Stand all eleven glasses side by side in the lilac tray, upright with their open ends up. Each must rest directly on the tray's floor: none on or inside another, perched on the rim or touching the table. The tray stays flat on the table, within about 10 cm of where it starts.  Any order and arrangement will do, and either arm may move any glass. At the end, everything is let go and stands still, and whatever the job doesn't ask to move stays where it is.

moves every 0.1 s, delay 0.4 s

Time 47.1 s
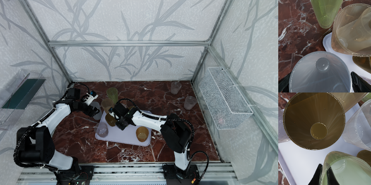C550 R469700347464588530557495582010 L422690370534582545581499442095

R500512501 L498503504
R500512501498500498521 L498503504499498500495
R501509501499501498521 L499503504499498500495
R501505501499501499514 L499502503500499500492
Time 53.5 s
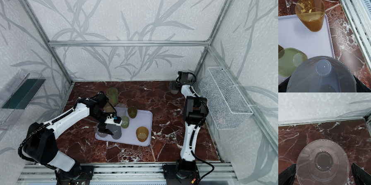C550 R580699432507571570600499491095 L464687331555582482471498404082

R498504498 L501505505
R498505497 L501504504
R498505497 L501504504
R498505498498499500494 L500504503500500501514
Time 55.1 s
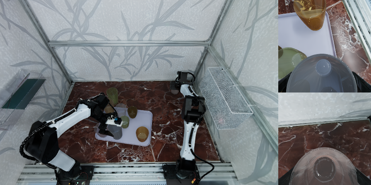C550 R580702435507572569600499491081 L464690332555582482471499404095

R483442490504492500500 L495439502497492504500
R468441479508487499500 L493447519498481504500
R453439470512482499500 L490461532498471505500
R438452457511478499500 L484484548496459506500
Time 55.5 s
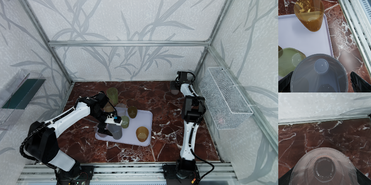C550 R580702434506574567600499492081 L464684331554582480471496404095

R432465454511476500500 L481499559496452507500
R432476452509476500500 L479509566496447507500
R433482450508477500500 L479510571497445507500
R434482450508477501500 L478508573499445506500
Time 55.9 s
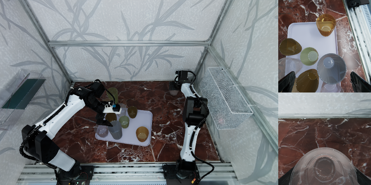C550 R572694425499575566600499503081 L464667339557582492487499401095

R433481450509478501500 L476506573500445506500
R434480450509478502500 L474506572500444506500
R436482449508478502500 L473505571501444507500
R438483449507478502500 L475506569502447506500
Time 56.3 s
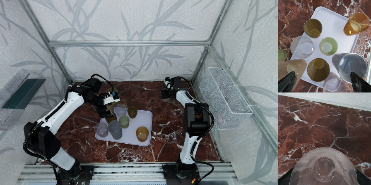C550 R548695403480576562595500530081 L457671358548587514540493408095

R440485448507479502500 L476508566502450506500
R448487455506482503500 L480511556503459505500
R456488461506485503500 L483513547503468504500
R472487477506490503500 L487510530503479503500
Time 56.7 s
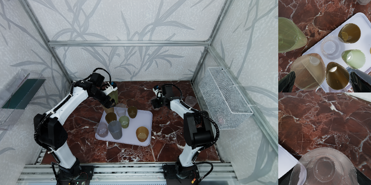C550 R530695387468575557587500549081 L452674375532590528575494434095

R483486487505494503500 L492504520503488502500
R492485496505497503500 L494498514504492502500
R495485498505499503500 L495494512505494501500
R495485499505499503500 L495494511505495501500
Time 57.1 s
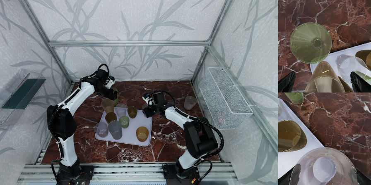C550 R513696372457575550576500565081 L448680389517592535593497463095

R495485499505499503500 L495495510504496501500
R496485499505499503500 L495496510504496502500
R496485499505499503500 L495496509504496502500
R496486499505499502500 L496496509504496501500
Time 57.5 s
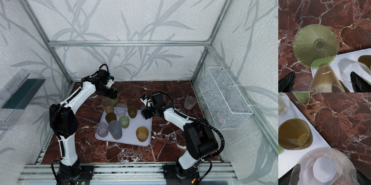C550 R511696370455575549574500567081 L447681391515592535594497467095

R497491499503499502500 L497497507503497501500
R499498500 L498498504
R501502499 L499499502
R501502500
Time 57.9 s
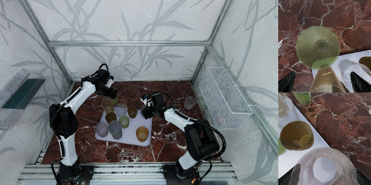C550 R511693370454573551574499568081 L447681392514592537595498469095

hold
hold
hold
R500508504502501500500 L504509510500501499500
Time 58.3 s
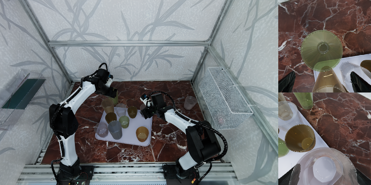C550 R510692370452571552573499568081 L446680394512591540596500471095

R498515507504501501500 L506517521
R499524505502501500500 L508525528
R501528503 L508529528
R501524501499501499500 L507524522
R502519501499501499500 L507517518
R501513501 L505506511
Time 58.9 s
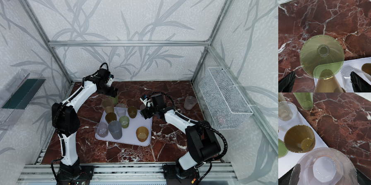C550 R510693370452570553573498568081 L447683398512591540596500472095

R501510501499501499500 L504500506
R502509500 L503497502
R502508500 L502497501
R502508500 L502498500
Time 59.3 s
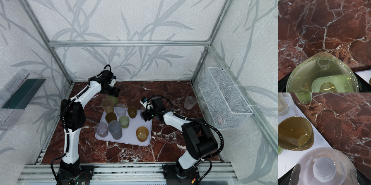C550 R510700370452570553573499568081 L448692404511592539596500472095

R502509500 L502498500
R502509500498501498514 L502498500500501500494
R502508500498501499514 L501498500500501500494
R502505500499501499510 L501499499499501500488
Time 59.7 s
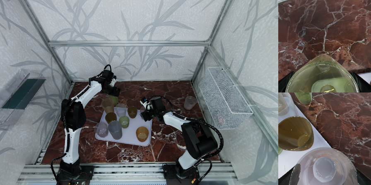C550 R510700370452570553573499568082 L449692405512591540596500472095

R502504499 L500502498499501500488
R501504499 L500503497498501500488
R502504498 L500503497498501501488
R501503499 L500503497498501500494
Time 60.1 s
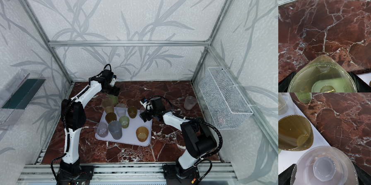C550 R510701370452570553573499568094 L449691406512591541596500472087

R501501499 L500503497498500500494
R501501497497500499500 L499501495497500501494
R502502494496500498500 L498500493496500501504
R504493492494500498500 L500485493498499500500
